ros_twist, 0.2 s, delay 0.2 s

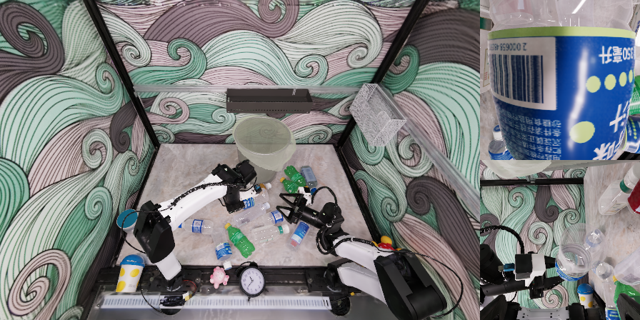R 246 -108 186, 50 87 -2, -2 -1 -100, 94. L 244 81 163, 15 -3 -99, -92 -36 -13, 29. Camera -129 54 890, 65 0 -76, 0 -100 0

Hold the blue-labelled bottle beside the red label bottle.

right_twist: {linear: {x: 0.000, y: 0.000, z: 0.000}, angular: {x: 0.00, y: 0.00, z: 0.00}}
right_gripper: {position: 0.094}
left_twist: {linear: {x: -0.001, y: -0.001, z: -0.004}, angular: {x: 0.00, y: 0.01, z: 0.02}}
left_gripper: {position: 0.000}
